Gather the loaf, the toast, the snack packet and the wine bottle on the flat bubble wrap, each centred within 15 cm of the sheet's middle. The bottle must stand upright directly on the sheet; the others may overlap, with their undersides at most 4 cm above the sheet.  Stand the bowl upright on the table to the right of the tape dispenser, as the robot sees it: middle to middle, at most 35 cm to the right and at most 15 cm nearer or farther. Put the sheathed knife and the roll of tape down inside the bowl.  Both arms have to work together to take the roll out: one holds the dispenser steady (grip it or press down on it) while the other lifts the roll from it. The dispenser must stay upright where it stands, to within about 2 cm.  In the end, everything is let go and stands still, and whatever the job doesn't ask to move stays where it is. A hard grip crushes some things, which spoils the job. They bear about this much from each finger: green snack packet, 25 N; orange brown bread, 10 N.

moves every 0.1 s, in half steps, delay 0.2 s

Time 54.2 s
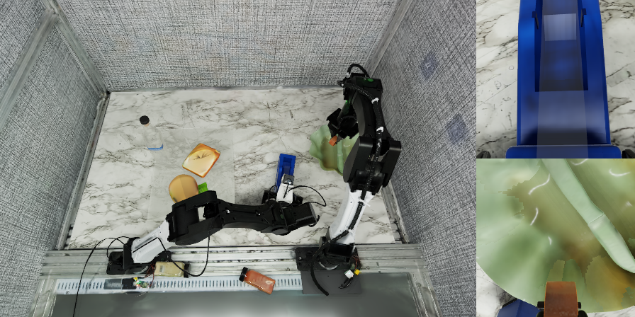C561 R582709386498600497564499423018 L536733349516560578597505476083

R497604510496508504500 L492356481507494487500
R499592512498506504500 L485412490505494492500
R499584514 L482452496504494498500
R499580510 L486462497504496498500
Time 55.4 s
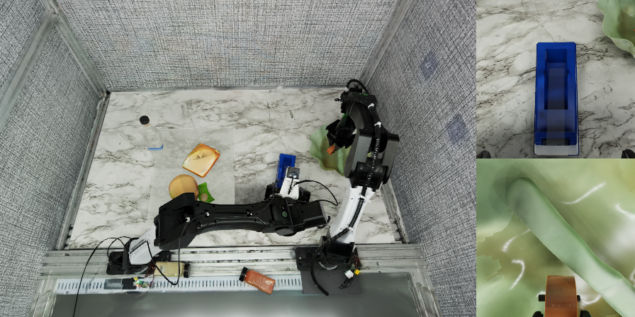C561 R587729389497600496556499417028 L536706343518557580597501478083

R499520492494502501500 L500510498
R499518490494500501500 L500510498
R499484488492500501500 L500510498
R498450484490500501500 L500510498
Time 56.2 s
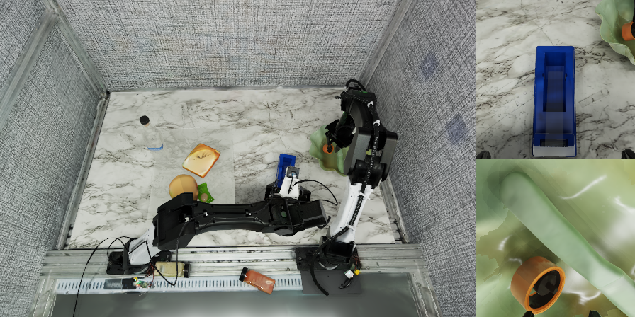C561 R586726389495600492555496416033 L536705343519556580597500478083

R499402474 L500504500
R497448470492500499500
R497474468490500499500
R498474478
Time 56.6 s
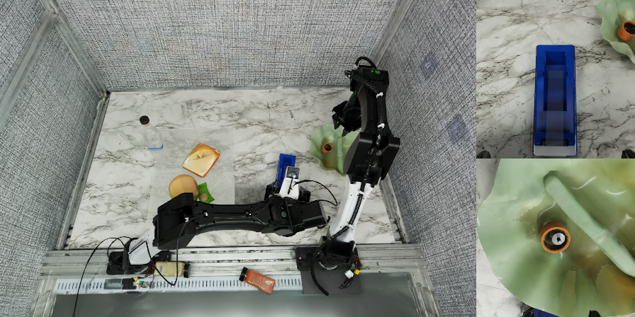C561 R586707391495600496555499416033 L536706343519556580597500477083

R500472484
R501470488
R501470490
R499472490
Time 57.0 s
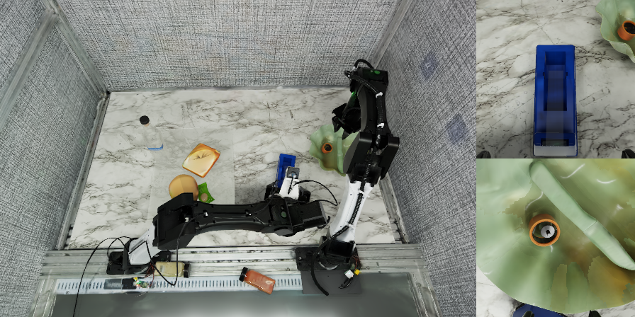C561 R586707389495600492554496416033 L536706343519556580597500477083

R498476486
R496482481
R496484481
R496486481
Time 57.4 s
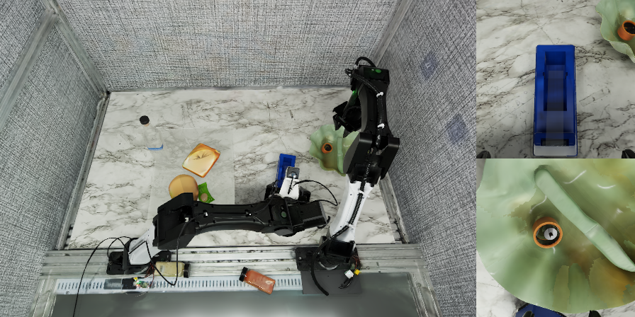C561 R587706390496600494554497416033 L536706343519556580597500477083

R496490483
R496496483494500501500
R496502483494500501500
R496502483494500503500
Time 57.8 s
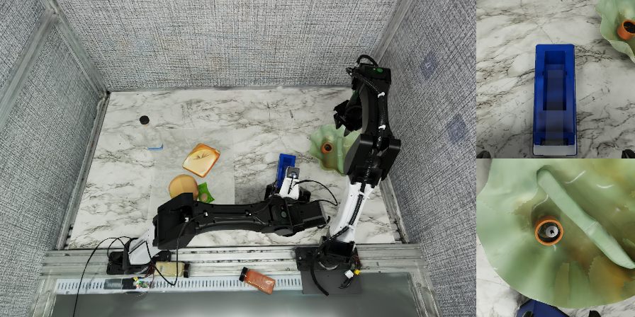C561 R587704390497600496554499416033 L536706343519557580597500477083

R496504483494500503500
R496506485492500503500
R496508485492500503500
R496506485492500503500
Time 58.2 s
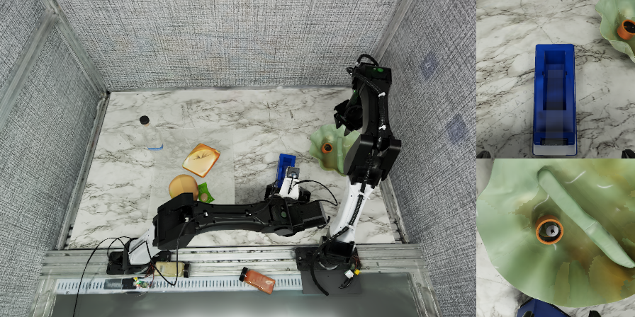C561 R587703390497600497554499416033 L536706343519557580597500477083

R496506485492500503500
R497506488492500503500
R495506487492500503500
R495506487492500501500
R498506486492500501500
R498506486492500501500
R497506488492500501500
R497506488492500501500
R496504485492500501500
R498504486494500501500
R498504486494500501500
R497504488494500501500
R497500490
R497500492
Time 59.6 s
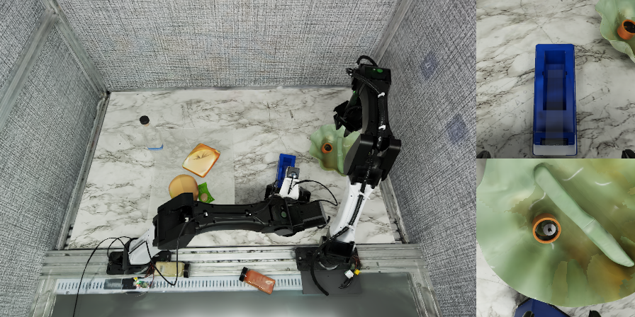C561 R587704389497600495554498416033 L536706343519557580597500477083

done
